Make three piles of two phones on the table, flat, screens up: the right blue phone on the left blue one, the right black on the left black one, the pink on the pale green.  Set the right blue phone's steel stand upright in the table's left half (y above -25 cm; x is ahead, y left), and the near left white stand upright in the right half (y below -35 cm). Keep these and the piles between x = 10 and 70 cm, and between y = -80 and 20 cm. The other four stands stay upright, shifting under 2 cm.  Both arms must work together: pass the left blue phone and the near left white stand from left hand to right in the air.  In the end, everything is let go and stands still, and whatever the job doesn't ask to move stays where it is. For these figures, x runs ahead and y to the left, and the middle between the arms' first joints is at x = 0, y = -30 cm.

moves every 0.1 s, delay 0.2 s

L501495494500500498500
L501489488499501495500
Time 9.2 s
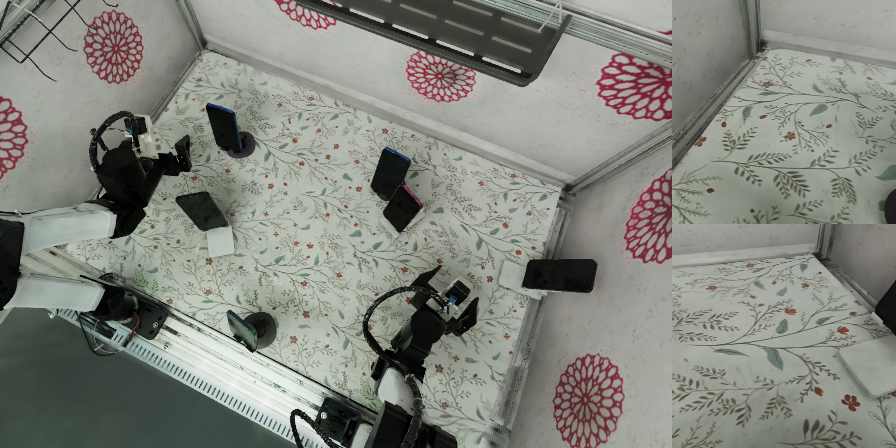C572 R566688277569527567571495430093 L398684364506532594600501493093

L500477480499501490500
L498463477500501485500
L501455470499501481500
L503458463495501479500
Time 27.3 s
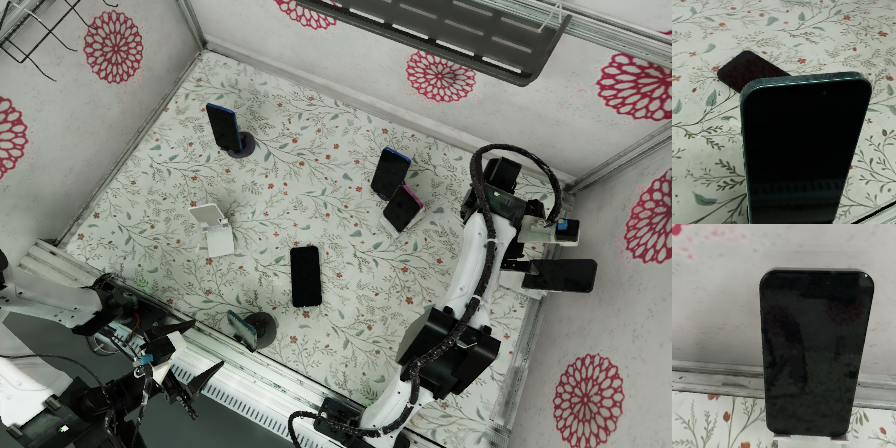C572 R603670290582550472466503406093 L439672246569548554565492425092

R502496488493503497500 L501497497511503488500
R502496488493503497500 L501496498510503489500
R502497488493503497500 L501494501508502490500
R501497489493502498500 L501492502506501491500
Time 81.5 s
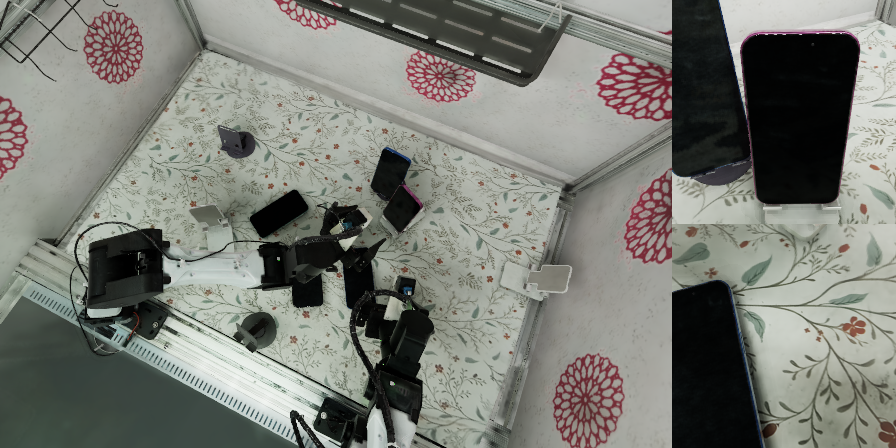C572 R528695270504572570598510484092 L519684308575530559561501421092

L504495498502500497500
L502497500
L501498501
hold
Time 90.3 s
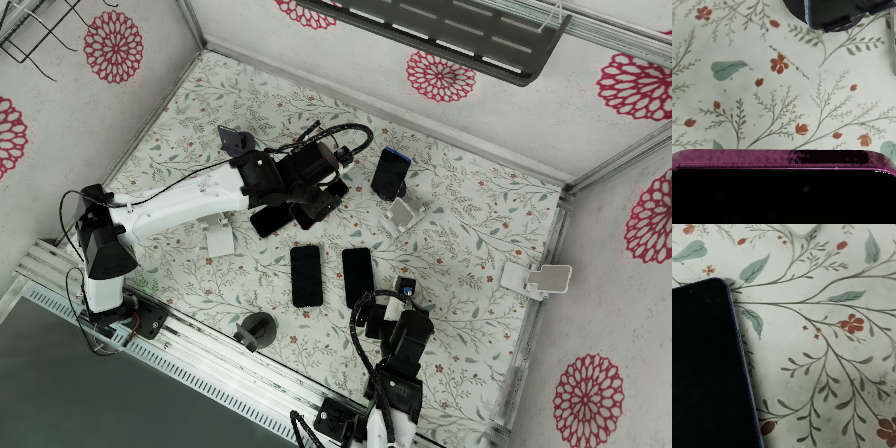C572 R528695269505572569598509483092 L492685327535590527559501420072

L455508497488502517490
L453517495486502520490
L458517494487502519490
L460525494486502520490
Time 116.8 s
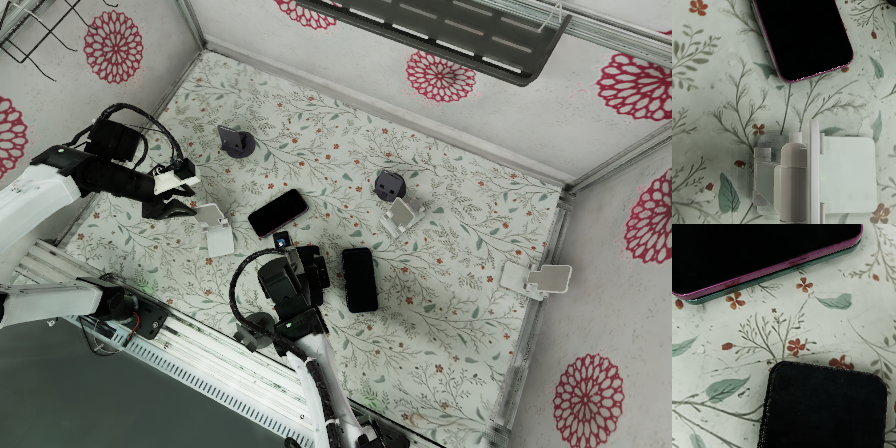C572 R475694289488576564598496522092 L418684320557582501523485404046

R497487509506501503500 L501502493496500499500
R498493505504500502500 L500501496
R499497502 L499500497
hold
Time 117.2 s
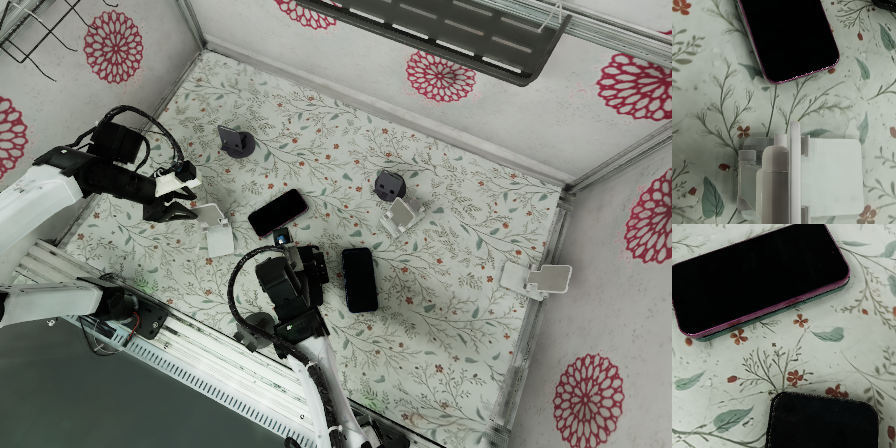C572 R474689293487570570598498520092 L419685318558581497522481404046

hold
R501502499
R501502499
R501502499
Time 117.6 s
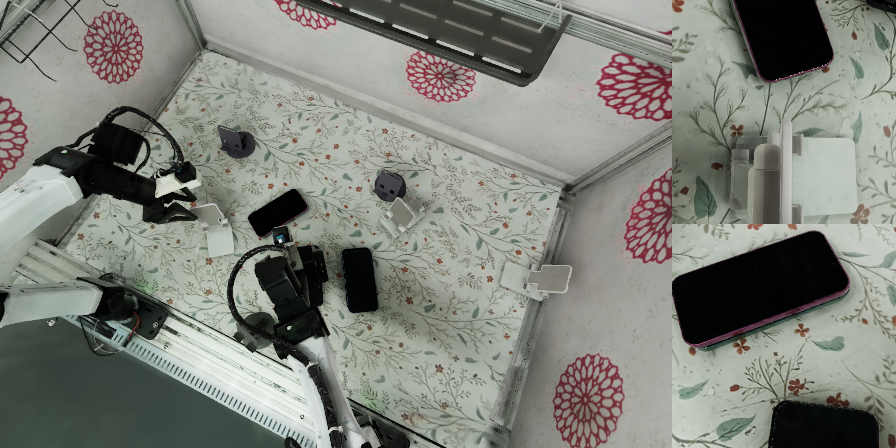C572 R474688293487569571598499520092 L419685317558581496522480404046

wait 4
L500499501501500500460
L500499501501500500460
L500500501501500500474
hold
hold
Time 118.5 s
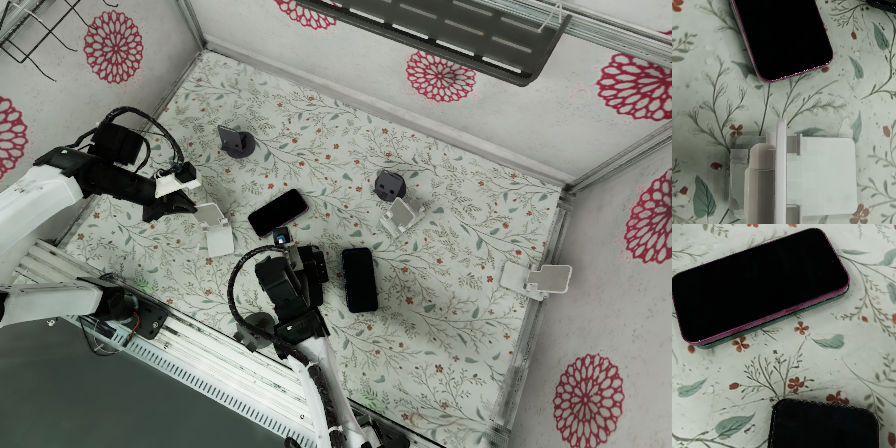C572 R474688293487569571598499520092 L419685317558581496522480404004

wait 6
R493497502502500500500 L500496501
R486493505505499501500 L500493501
R479488509510497502500 L500487501
R474484514515497503500 L500481501
R472482518519496503500 L501472501
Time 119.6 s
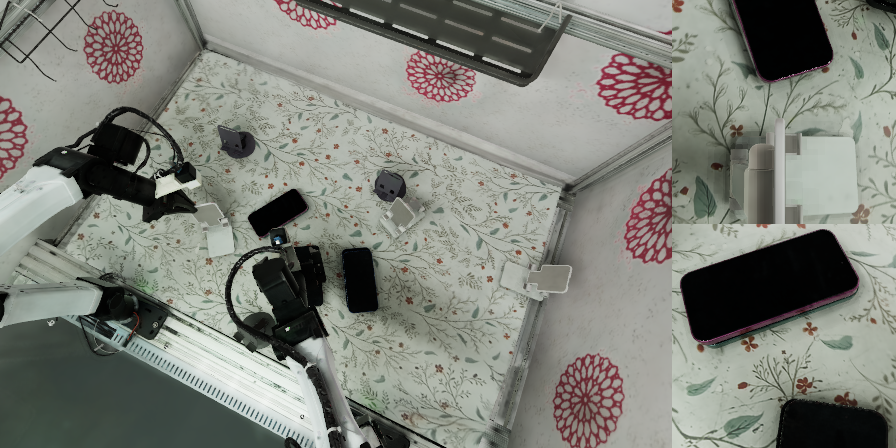C572 R471687293484567572597499523092 L418685317558581496522480404003

R472484519522496503500 L502464503
R473484520524496503500 L509460504503496498497
R473482520525496504500 L516460502503492497497
R472477521526496505500 L525466500502490497497
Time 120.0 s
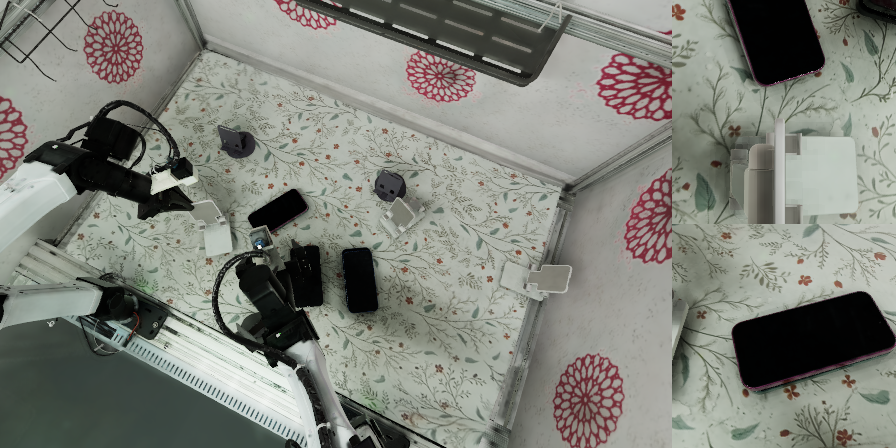C572 R462684296476553581596498530092 L419678318559581497523480405004

R473474520525496506500 L527472502502488496497
R477475517522497505500 L525477508503488496497
R481477514518498505500 L521479513504489497497
R484481512514499504500 L517480514505491497497
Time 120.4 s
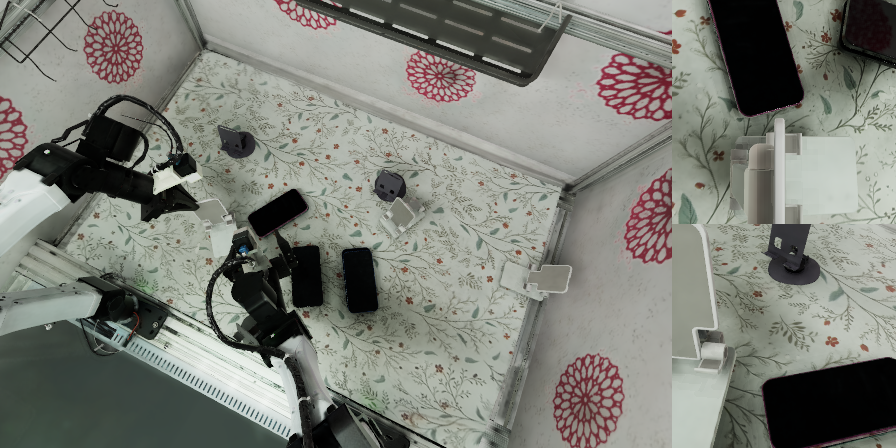C572 R454680300469535588593494535092 L426672314560580500529479407004

R486485511511500503500 L514480514506494497497
R488488510509501502500 L513479515507495497497
R488487510508501503500 L512478515508496497497
R488485511508501503500 L513478514508497497497
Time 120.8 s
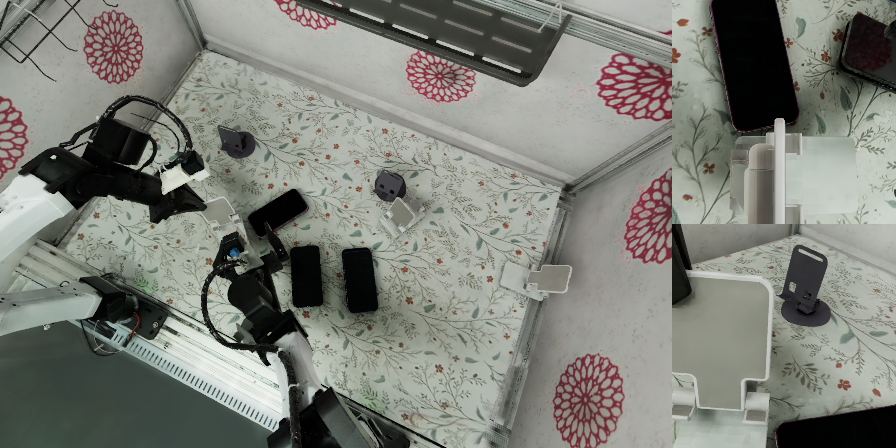C572 R450677302466526590592492537092 L430671314560580502534477409004

R488485512508501503500 L512478514508497497497
R488486512507501503500 L513478514508497496497
R491488510506501503500 L511480514508498496497
R493490509505501503500 L509481514508498496497
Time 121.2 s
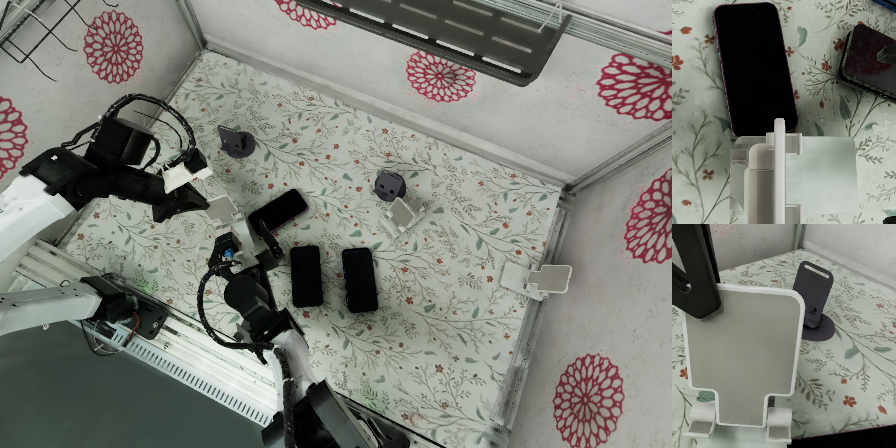C572 R448675303465522591592491538092 L431670314560580504536477410004

R495492508504502503500 L507482514508499497497
R495493507503502502500 L507482513508499497497
R495494507503502502500 L507482513508499497497
R495494507503501502500 L507482513508500497497
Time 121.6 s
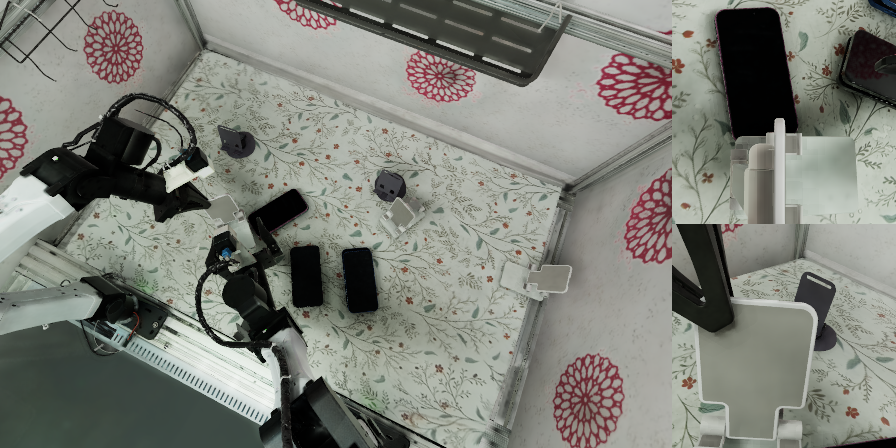C572 R447674303464520591592491538092 L432670314560580504537477410004

R497495506503501502500 L507484512507500497497
R499497503 L504490508505500498497
R500497502 L502497504
R500498501
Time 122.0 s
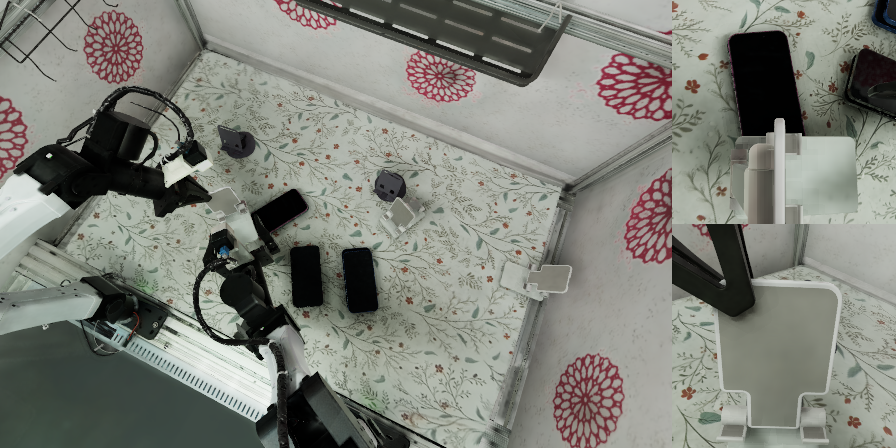C572 R446673305465518592593491537092 L434665318562578510537482409004

hold
hold
hold
hold
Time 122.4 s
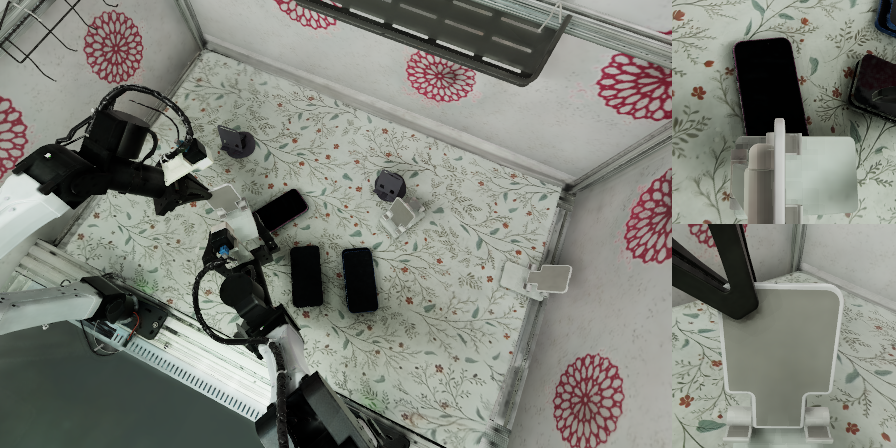C572 R446672305465516592593491536092 L434665318562578510537483409004

R496502507499500500500
R492501514498499500500
R488502523497499500500
R488505524495498500500
R490511522493497499500
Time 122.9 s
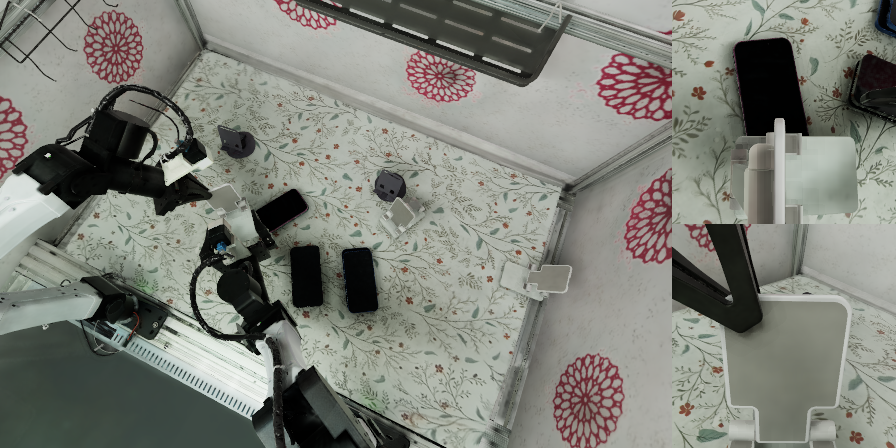C572 R443671309465515593593492536092 L434665318562578510537483409004

R495515515492497499500
R497516512493498499500
R496515509494498499500
R496513509494498499500
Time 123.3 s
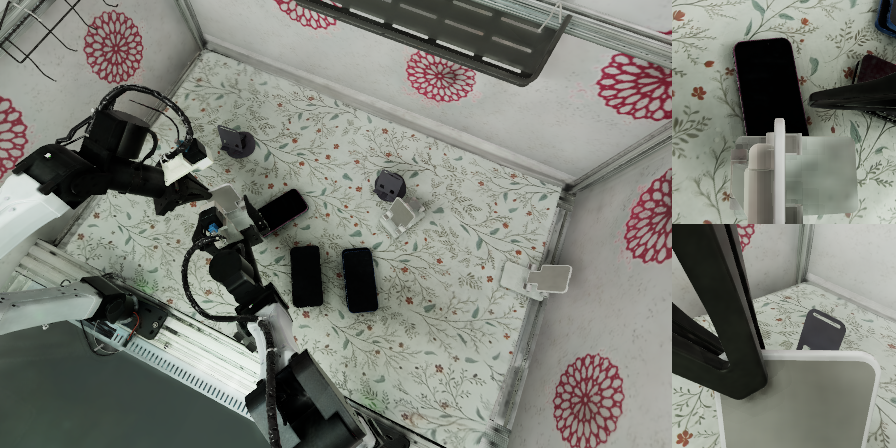C572 R440671315464516592592492538092 L434665318562578510537483409004

R497511509495499500500
R499510509495499500500
R499511509496499500500
R499511508495499500500
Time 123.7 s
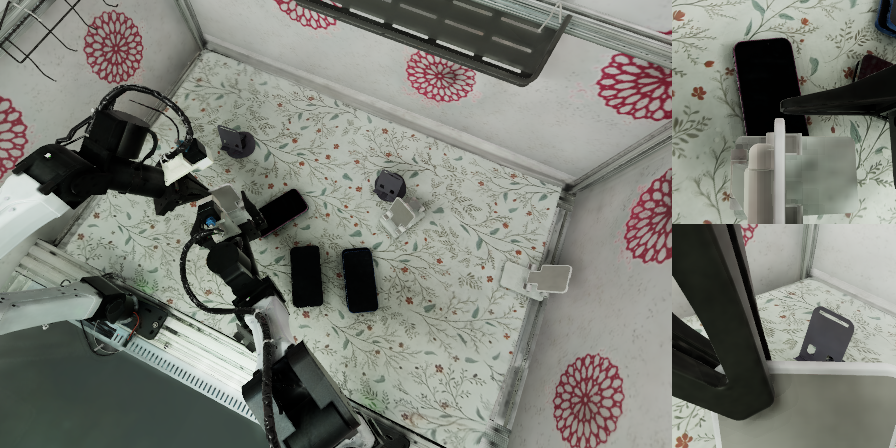C572 R438672318463517591592493539092 L434665318562578510537483409004

R500510506496499500500
R500508503496499500500
R501508501496499500500
R502508501496499500500
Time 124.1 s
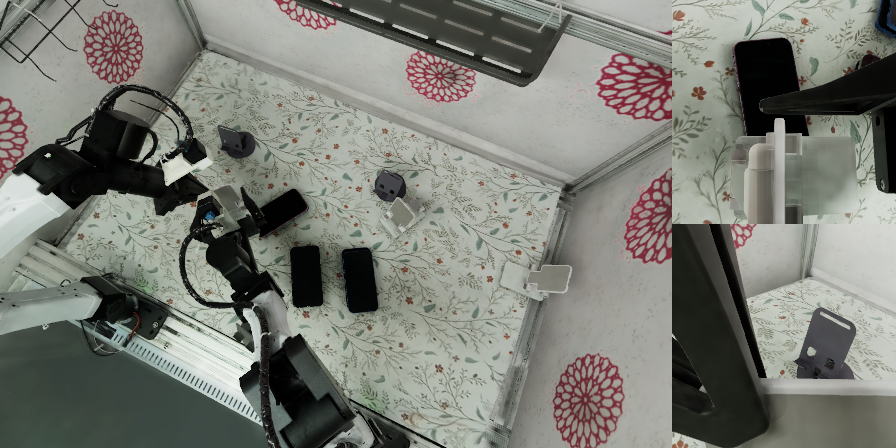C572 R437673320463517591592493538092 L434665318562578510537483409004

R502508501496499500500
R502508501496499500500
R502507501496500500500
R501505500
R500503500
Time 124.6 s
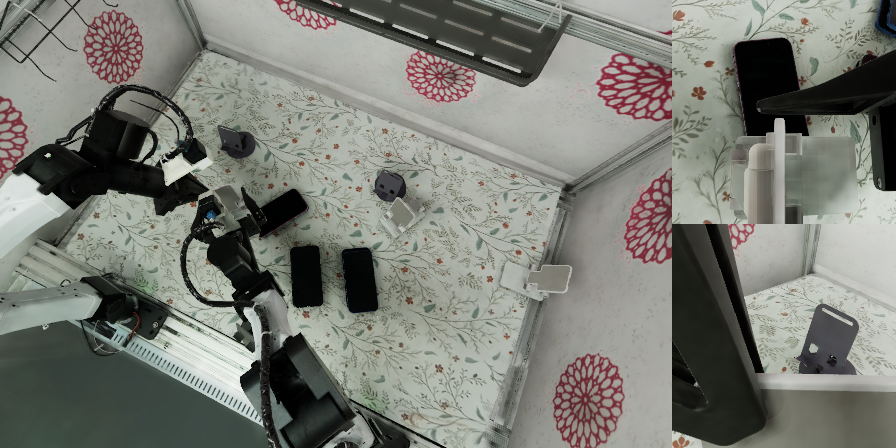C572 R438674321463520591592494539092 L434665318562578510537483409004

hold
hold
hold
hold
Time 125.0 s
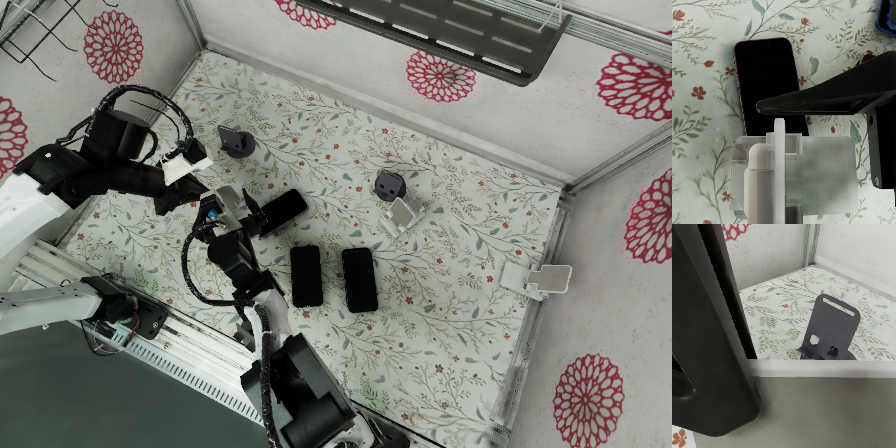C572 R437675320462521590592494539092 L434665318562578510537483409004

R500499500501500500460
R500499500501500500460
R500499500501500500476
R498498499501499500486
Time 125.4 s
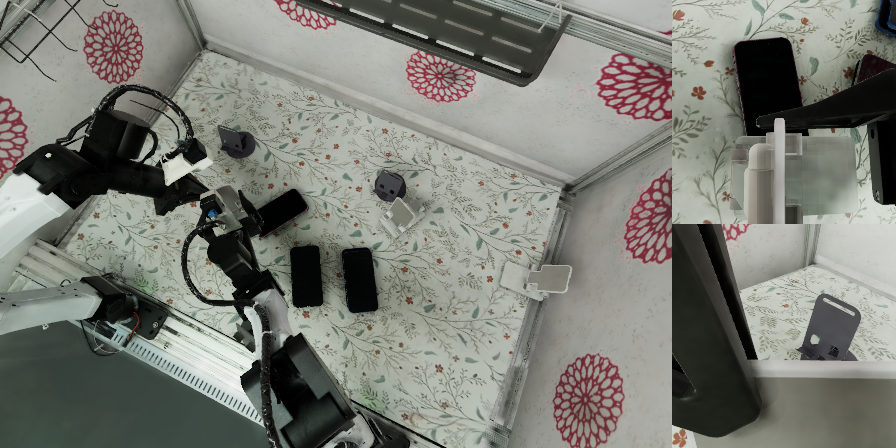C572 R438676321463521590592494539069 L434665318562578510537483409004

R498498499501499500486
R498498499501499500486
R498498499
R498498499
R499498500
R499498500
hold
R499498499
R499498500
R499498500
R499498500
R499498499
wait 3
L500500500500500500529
L500500500500500500529
L500501499500500501520
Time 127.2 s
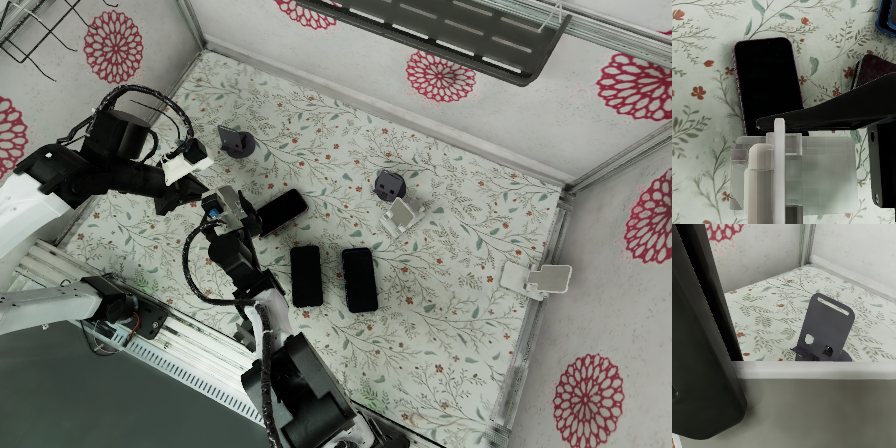C572 R438676321463521590592494539064 L434665318562578511537483409011

R503499501 L498502497
R503499502 L492495496
R503499502 L486488495
R504499502 L480480494
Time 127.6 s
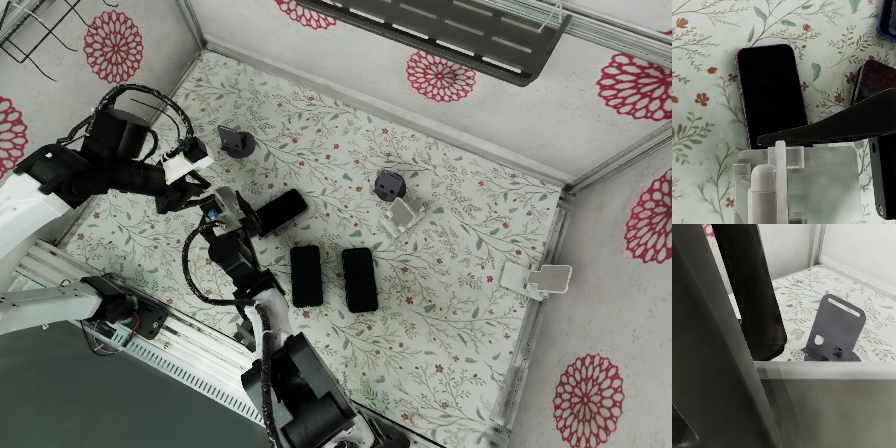C572 R437675320461521589591494541064 L434665319562577511537484408031

R504500502 L476474493
R511501499 L469471491499500503500
R518502496 L464471488500500505500
R516502495 L472482487499501505500
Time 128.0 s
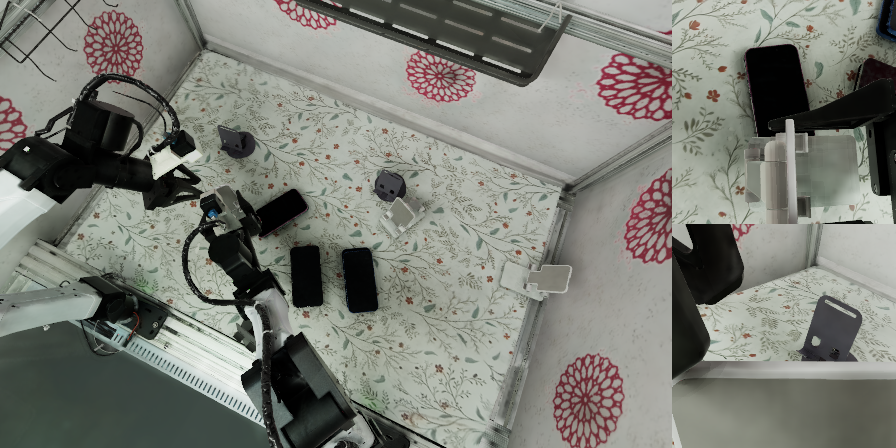C572 R438675321462521590591494540064 L429657320562577514537486408031

R525497495 L467490489500501509500
R530486493502500503490 L462496493501500513500
R530482492503499503490 L460497498502499514500
R533477491504499504490 L460497499503499514500
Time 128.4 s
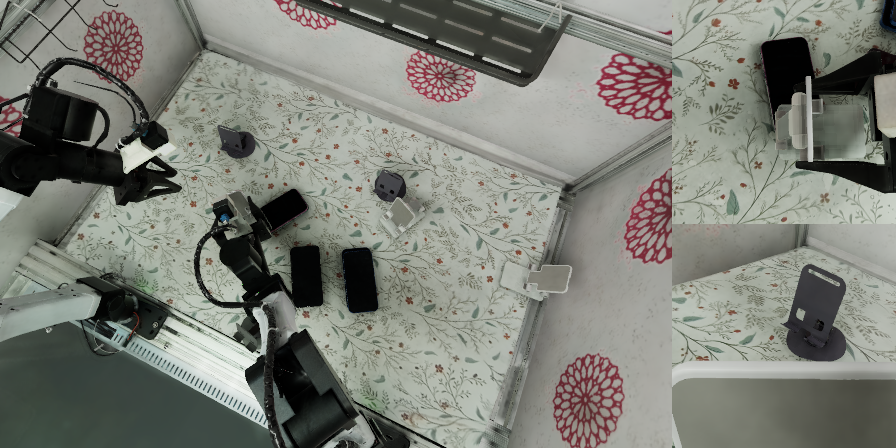C572 R444681319464525590592493538064 L422651319560579516538491408031

R534475490505498504490 L460498498502499513500
R537478487505497503490 L459498499501499512500
R539480487504497503490 L470500497500499510500
R538480488504497503490 L481503494498500508500
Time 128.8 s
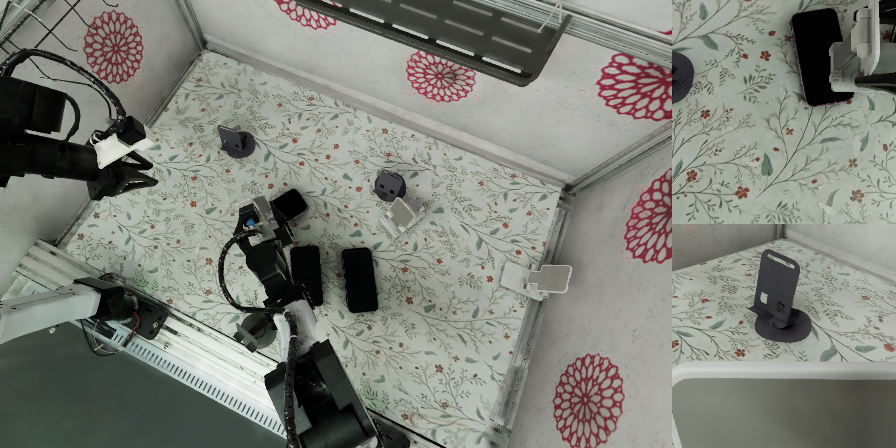C572 R459681316467525591593495535064 L410647322552582523540501408031

R536481487504496503490 L489507493496500506500
R535481486504496503490 L491506494496500505500
R535483486504495502490 L492505495496499504500
R535484485504495502490 L492505496496498504500
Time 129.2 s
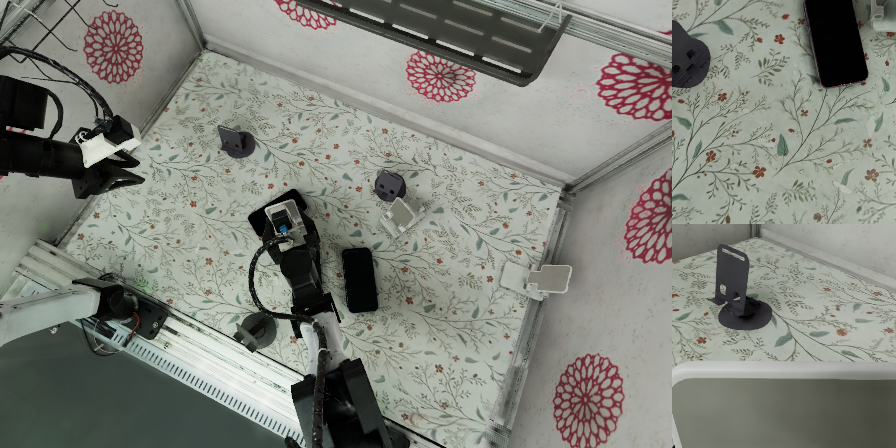C572 R474679313469524592594496533064 L407646321550584523538503408031

R535485485504495502490 L494505497497498503500
R534486485503495502490 L496504498497498503500
R533486485503494501490 L497503499
R532487484503494501490 L499502500
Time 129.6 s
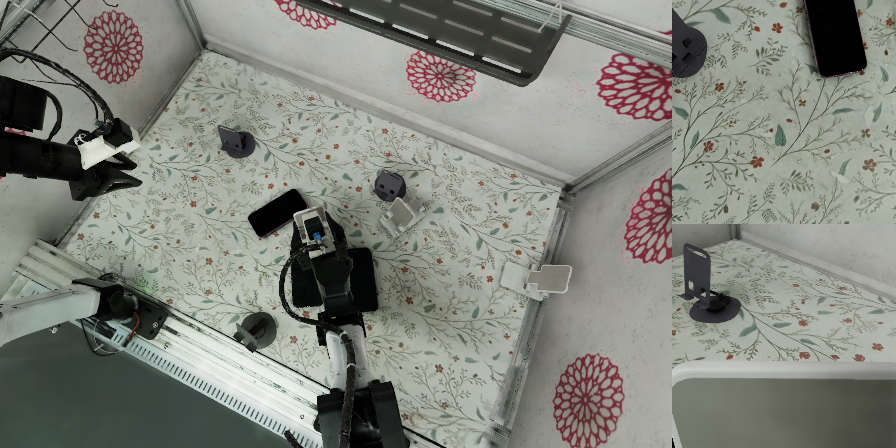C572 R487678310470523593595498531064 L406647320547585522538503408031

R532491483502494501490
R531494483501493501490
R531496483501493501490
R531497482500493501490
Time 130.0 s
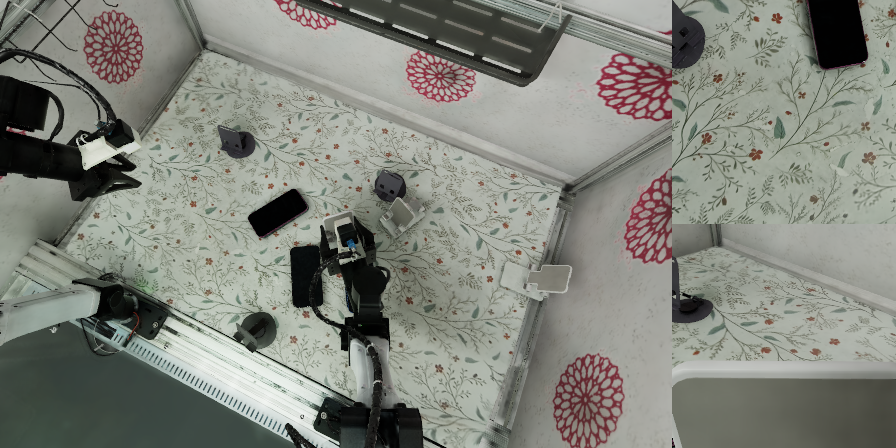C572 R504676306472520594596499529064 L405648320546586521539502408031

R529498481500493501490
R528500481500493501490
R528504481499492501490
R528506481498492501490
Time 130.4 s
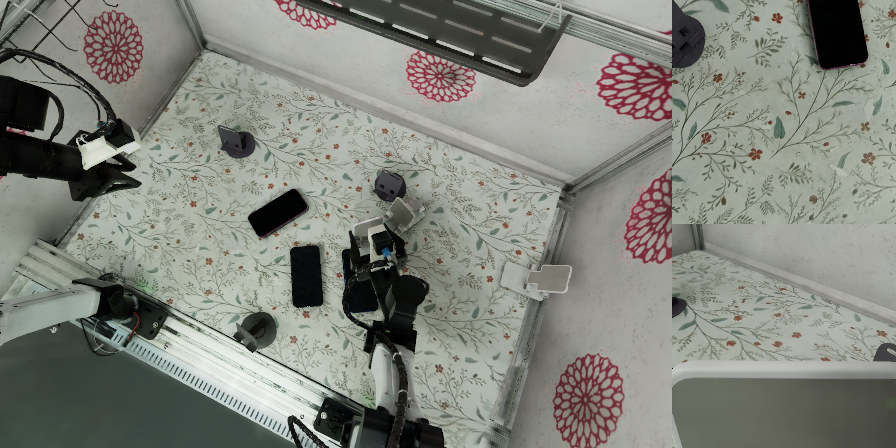C572 R519674303473518595596498528064 L405648320546586521539502408031

R527512482497492502490
R526518484496492503490
R526522486496492503490
R520526490497493503490
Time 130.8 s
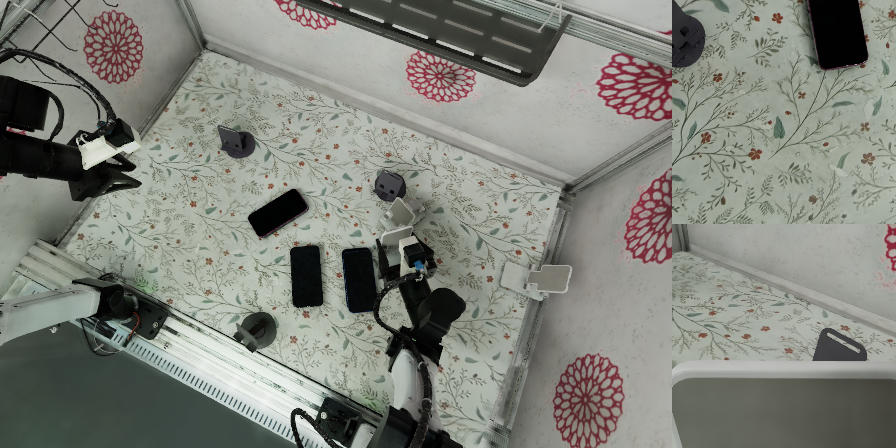C572 R532676298474518595596498527064 L405648320546586521540502408031

R512526493499493502490
R505525495500493502490
R503519495502493501490
R501510496502494501490
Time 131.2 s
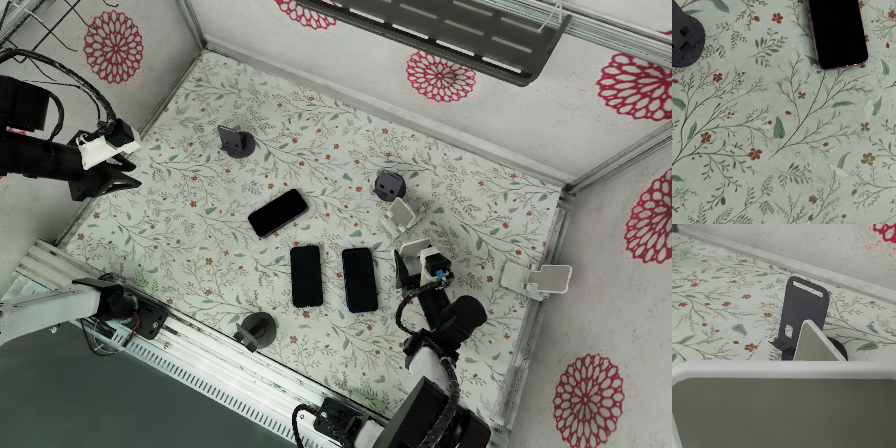C572 R540685295473521594596501527064 L405648320546586521540502408031

R498508497502494500490
R495508498502494501490
R494511498501494501490
R494511498500495502490
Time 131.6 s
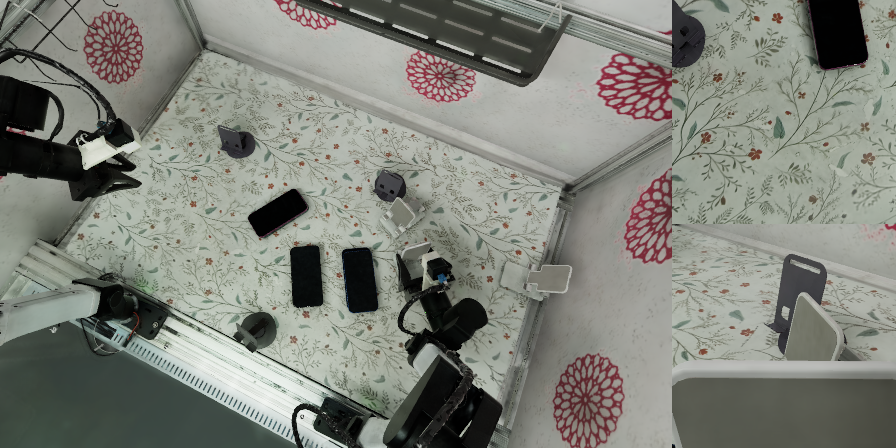C572 R542690295472519594596500529064 L405648320546586521540502408031

R495509498500496502490
R495509498499496502490
R494512497499496503490
R494511497498496503490
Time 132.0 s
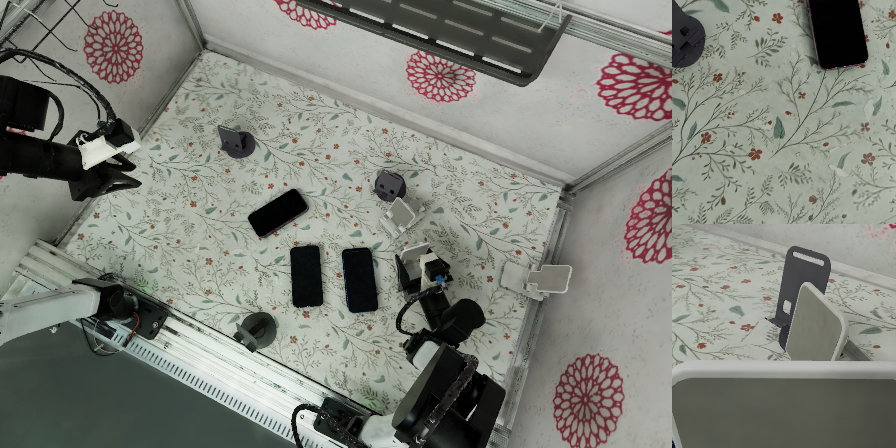C572 R542693295471518594596499529064 L405648320546586521540502408031

R494509497498496503490
R494506496498496503490
R494505496498496503490
R494505496498496503490
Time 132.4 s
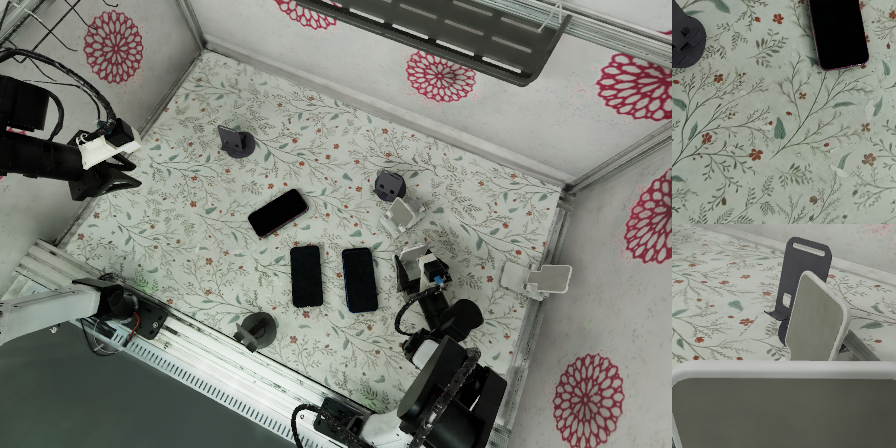C572 R542694295472518594596498529064 L405648320546586521540502408031

R494506496497496504490
R494506496497496504490
R495506496497497503490
R496507497497498503490
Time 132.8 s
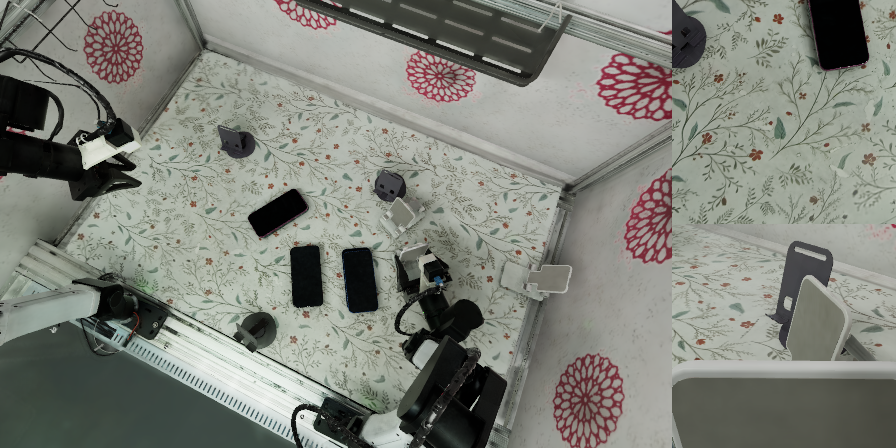C572 R542694295470517594595498531064 L405648320546586521540502408031

R497506498497499503490
R498505499498499502490
R499502499
R500502499
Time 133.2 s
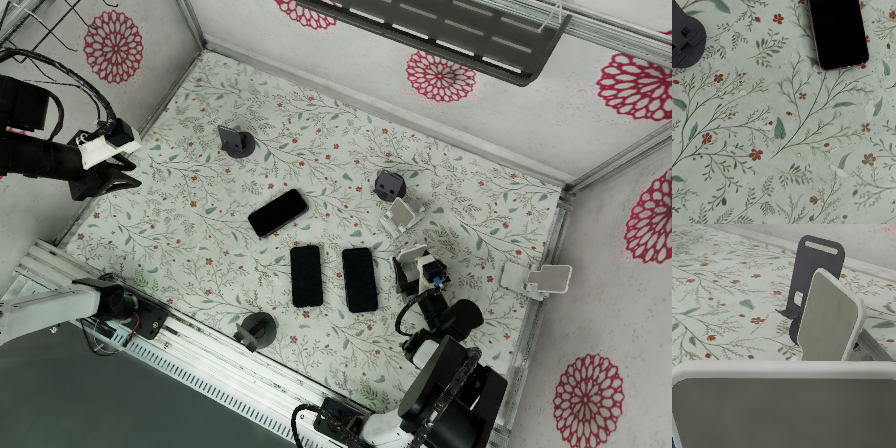C572 R541695294468518593595500532064 L405648320546586521540502408031

R500502500
R500502500
R500502500
R500502500
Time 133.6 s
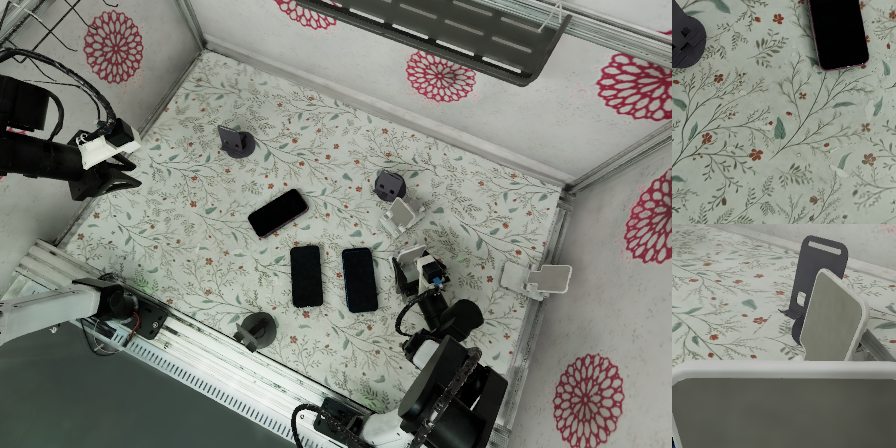C572 R540695294467518593594500533064 L405648320546586521540502408031

R500502500
R500502500
R500502500
R500502500
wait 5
R500501500499500500529
R500500500500500500529
R501499501501500499521
R501496501
R505492492503500498500
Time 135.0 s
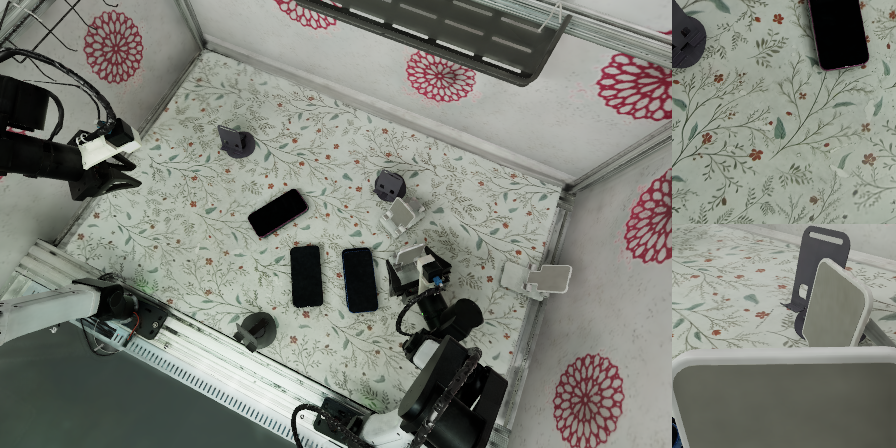C572 R540696294467519592594503533092 L405648320546586521540502408031

R508488483503500498500
R511484473503499498500
R508480466503498497500
R505471468501502497500
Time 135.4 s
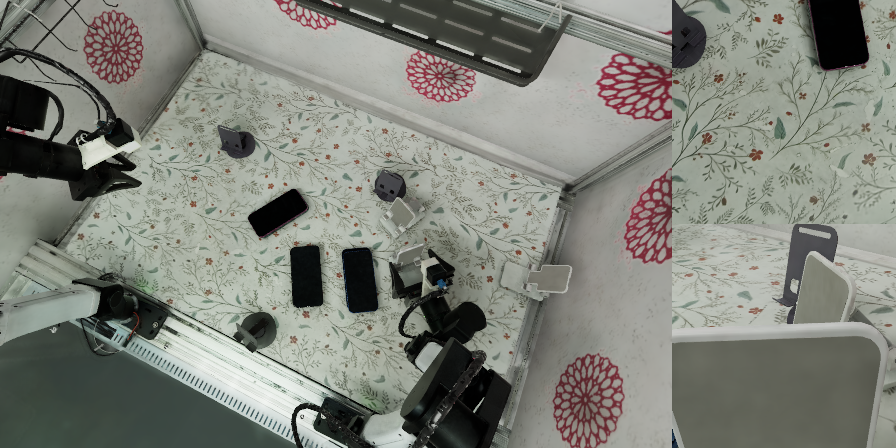C572 R544696290470520593595504530092 L405648320546586521540502408031

R502468470498506499500
R499460481494512501500
R499457492491517503500
R497464505487521505500
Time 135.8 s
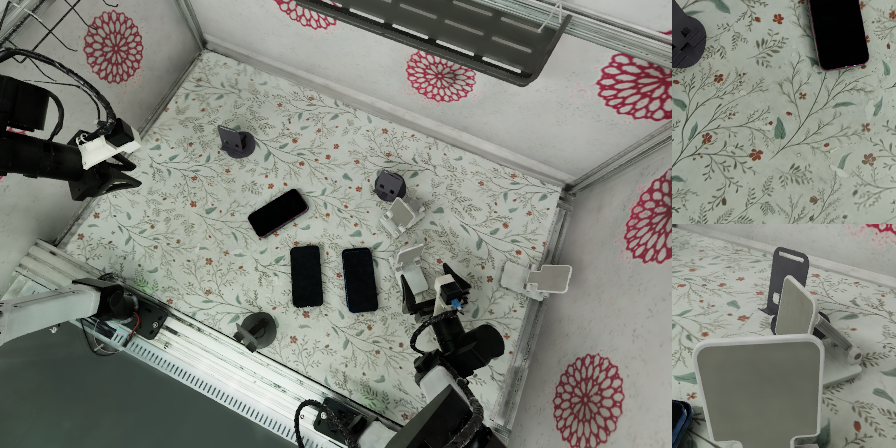C572 R547683282477519596597500523092 L405648320546586521540502408031

R495474515483523508500
R495485525480525508500
R496491529479527507500
R502499519483523505500
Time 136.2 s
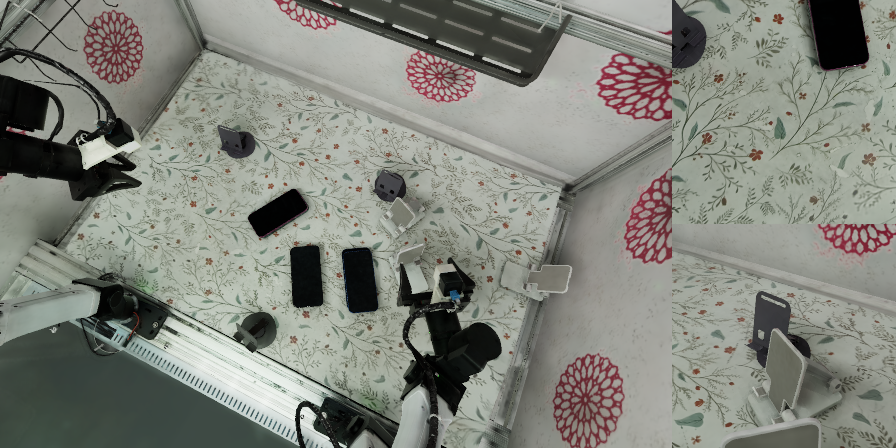C572 R543669287492528596600503508092 L405648320546586521540502408031

R503501518485523503500
R502502522485523502500
R498498525488520501500
R494497528490519500500
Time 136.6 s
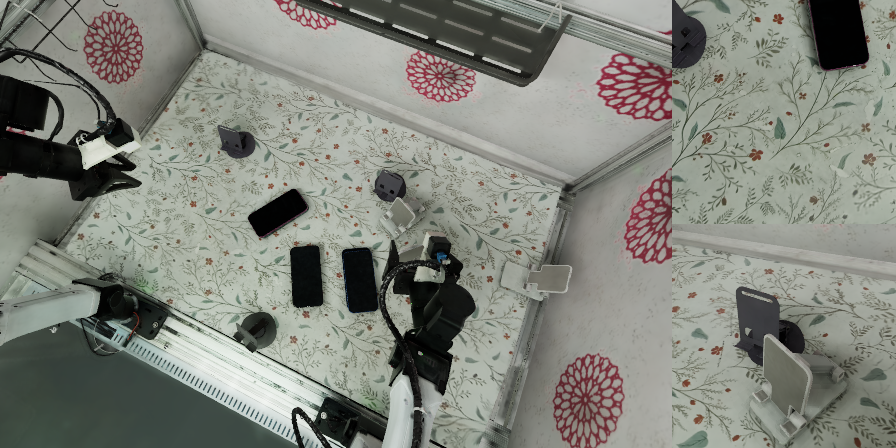C572 R539670296506545589599507489092 L405648320546586521540502408031

R496499528491520500500
R495500530491520499500
R492499532492520499500
R493498531493520498500
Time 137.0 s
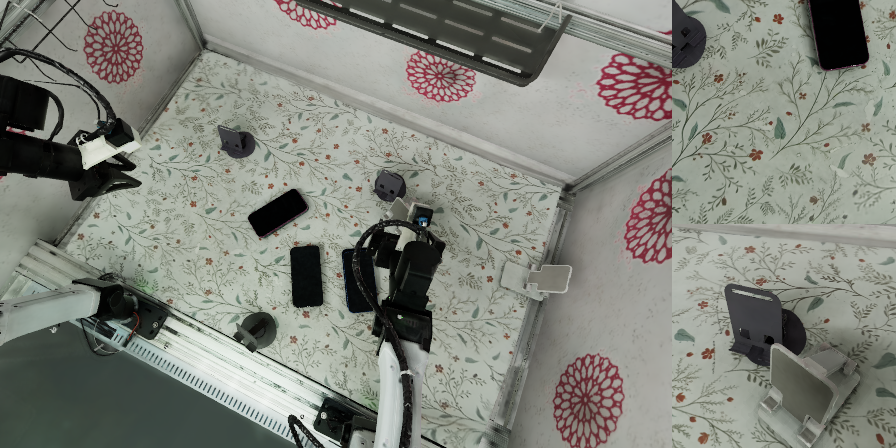C572 R533672307516557580597506476092 L405648320546586521540502408031

R494498528495519498500
R497498521496517498500
R499497516497515498500
R500494514498513498500
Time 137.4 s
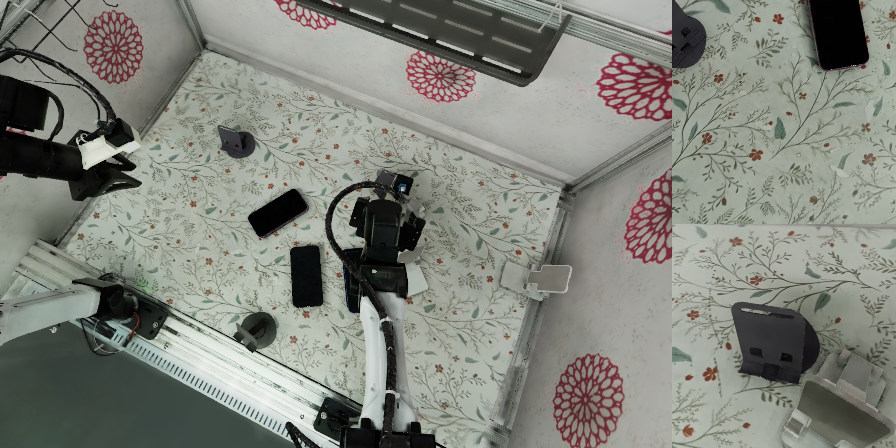C572 R527675317527564571593503462092 L405648320546586521540502408031

R500492513499511498500
R500492511500510498500
R500492509500509498500
R500493508500507498500
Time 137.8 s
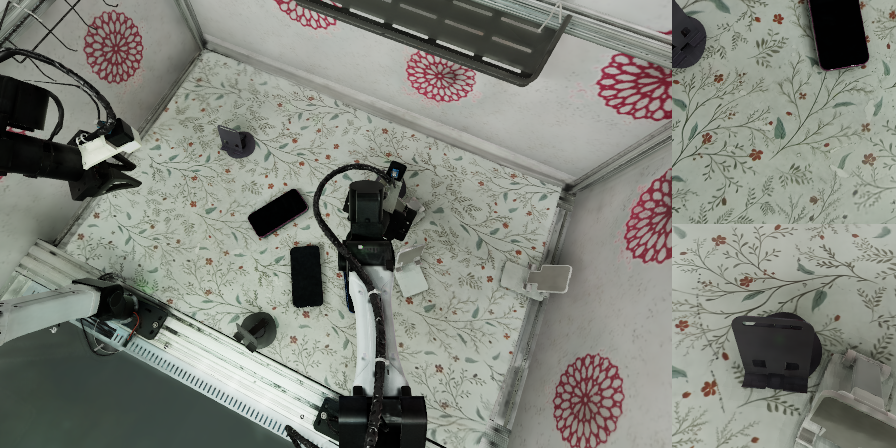C572 R526676322534567566589501454092 L405648320546586521540502408031

R500492508501506498500
R499492508501506498500
R499492509501506498500
R499491507501505498500
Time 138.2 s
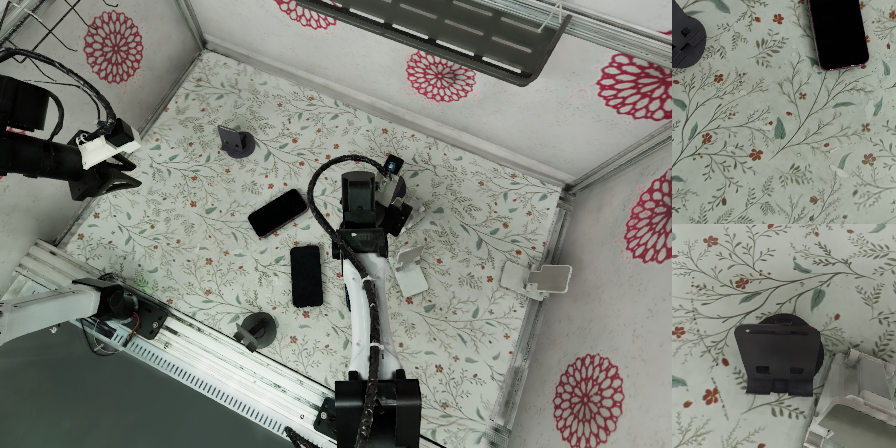C572 R525676324537569563586500450092 L405648320546586521540502408031

R501491504502504497500
R503491501502503497500
R503491502502502497500
R503491502502502498500
